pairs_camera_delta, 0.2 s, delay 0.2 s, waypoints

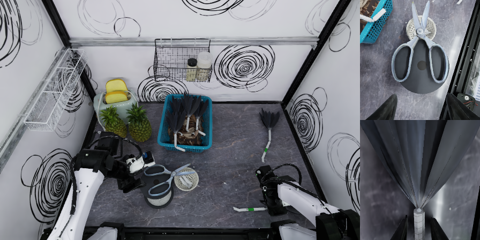R 405 376 869, 35 61 71, 7 74 -67, 32. L -146 207 746, 50 40 77, 33 73 -60, 66. Camera 929, 0 -63 -78

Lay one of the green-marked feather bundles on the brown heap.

R: position x=-1 y=+0 z=+0 rotation rx=+0.1 ry=-0.3 rz=-0.1 grip=-5 | L: position x=+0 y=+0 z=+0 rotation rx=+0.5 ry=-0.5 rz=+0.3 grip=-1
